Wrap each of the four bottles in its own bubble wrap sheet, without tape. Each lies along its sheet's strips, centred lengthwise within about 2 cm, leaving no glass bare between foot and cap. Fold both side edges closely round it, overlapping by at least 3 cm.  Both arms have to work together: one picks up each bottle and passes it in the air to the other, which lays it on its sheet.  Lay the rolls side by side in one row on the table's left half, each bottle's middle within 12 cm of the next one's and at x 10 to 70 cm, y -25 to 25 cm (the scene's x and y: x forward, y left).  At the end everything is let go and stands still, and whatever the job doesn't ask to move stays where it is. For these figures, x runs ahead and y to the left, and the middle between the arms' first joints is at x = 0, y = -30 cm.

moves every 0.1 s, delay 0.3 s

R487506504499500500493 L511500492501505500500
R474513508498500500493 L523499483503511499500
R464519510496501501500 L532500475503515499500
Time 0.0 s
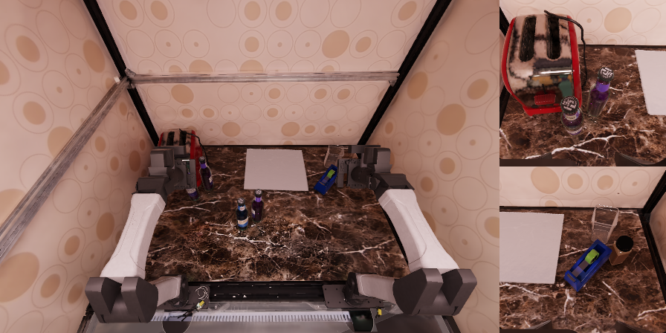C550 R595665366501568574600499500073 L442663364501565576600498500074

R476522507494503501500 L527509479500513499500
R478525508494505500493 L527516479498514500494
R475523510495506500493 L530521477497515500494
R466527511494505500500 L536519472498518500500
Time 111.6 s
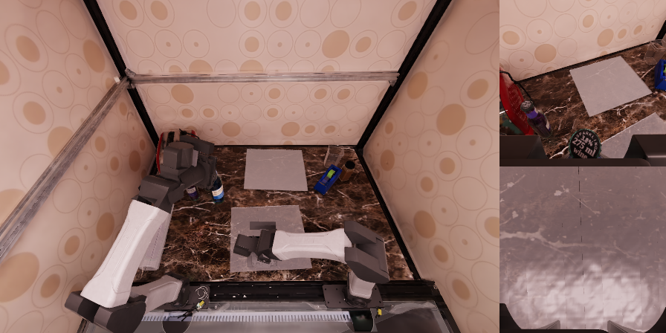C550 R514714304499594533600501500054 L471641354535552578591500459027

R484477500503500509500 L500504501
R484477500503500510500 L500504502
R485479501503500509500 L500504502
R487485502502500506500 L500504502
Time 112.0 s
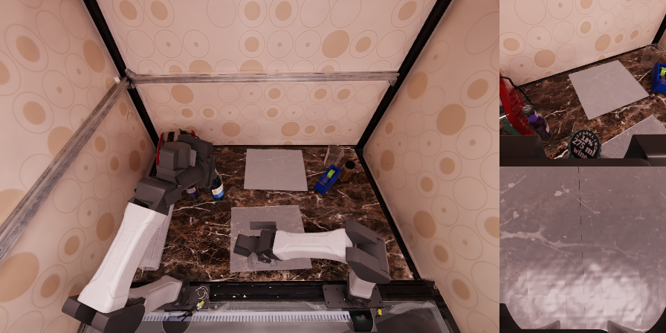C550 R514714304499594533600502500054 L471639353536551578591500458027

R490491502502500504500 L500504502
R493495502 L500504501
R496498502 L500504501
R498498502 L500504501
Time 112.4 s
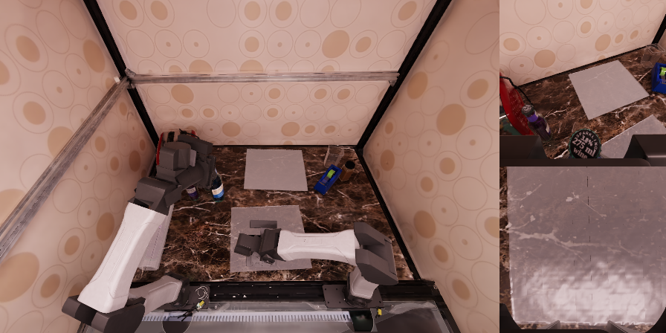C550 R511709304493593535600508500054 L471639353536551578591500458027

R499498502 L500504501
R500499502 L500504501
R500499502 L500503501
L500503501
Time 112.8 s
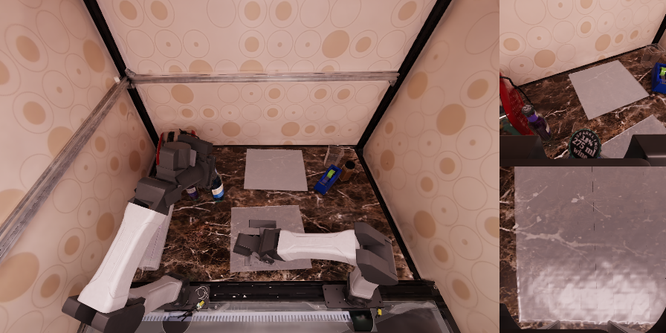C550 R510709304491593535600509500054 L471639353536551578591500458027

L499503501
L499502500
hold
hold
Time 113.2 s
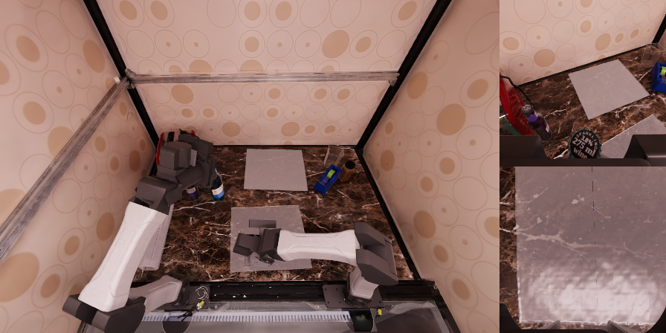C550 R510709304491593536600509500054 L472639354536551578591500458027

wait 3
R506488511511496504500
R512476521523491508500
R524470528531487508506 L519501500500504500490
R534474531535486503506 L538500500500508500490
R538480533537486499506 L552500501500511500490
R540484533538486497500 L556498502500511499490
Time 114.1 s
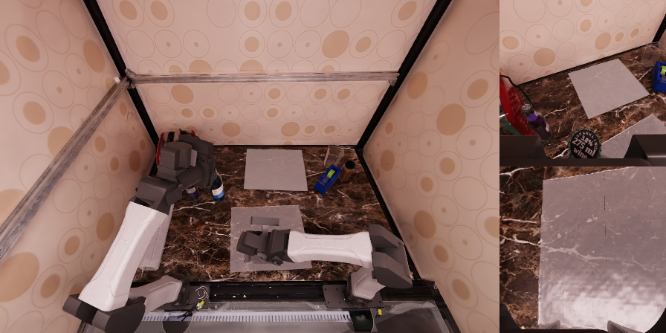C550 R508701308476585548597524506056 L472640354536552578591501458027

R540485532538486495505 L554490503502509498490
R541487532538487493500 L553482504504508497490
R541490533538488491505 L553477504505508496490
R539494531538489490500 L553477503505508496490
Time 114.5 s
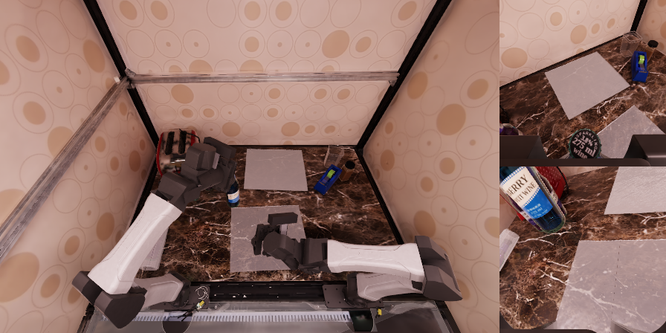C550 R512686318453552572588537530063 L489645353546556569583500444027

R533497528537487489505 L554479503504508496490
R526500524536485488500 L555481503504509496490
R520500521536483489505 L536481503504505496490
R514500517535480490500 L518481503504502496490
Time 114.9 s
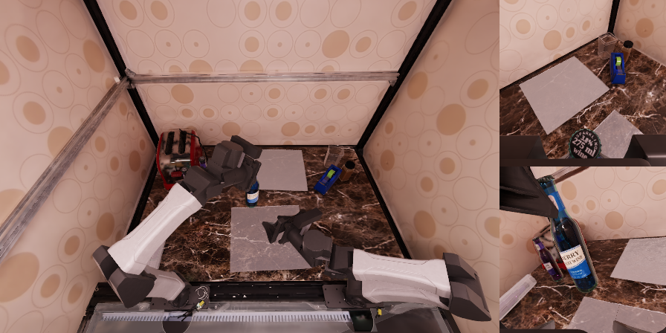C550 R523670330445509583580532550068 L507645353554556563575501434027

R502514505522482487500 L504479502504499496490
R491532494508485484500 L502477502504499496490
R487534489501488486500 L502478502504499496490
R492528492499493490500 L502478502504499496490
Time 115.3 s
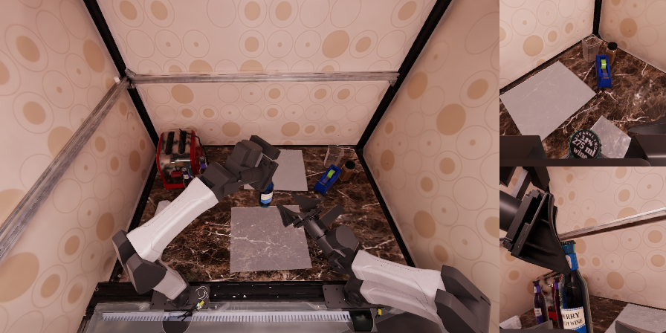C550 R533657342442471576576513563072 L518646353559556559570500429027

R496527496498496491500 L502483502503499497490
R498527498497497492500 L501491501
R499522499498498494500 L501497500
R500513500499499496500
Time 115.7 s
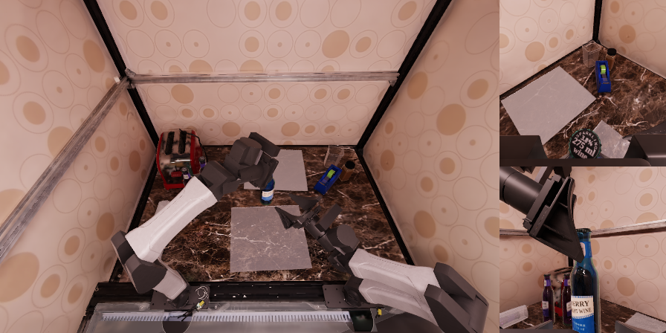C550 R531660340433470568570504571072 L518642354560553560571501429027

R500506500
hold
hold
hold
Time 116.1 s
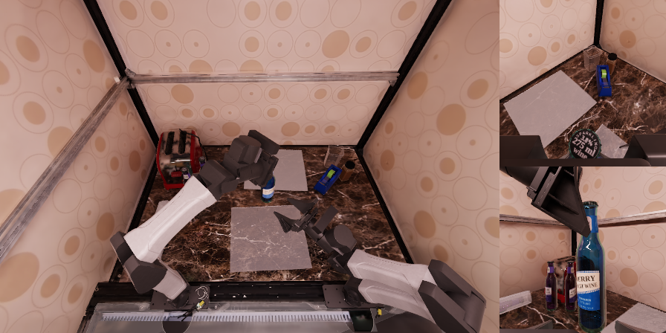C550 R530665340429476567568501573072 L518640354560551561571501430027

hold
hold
hold
R490495510
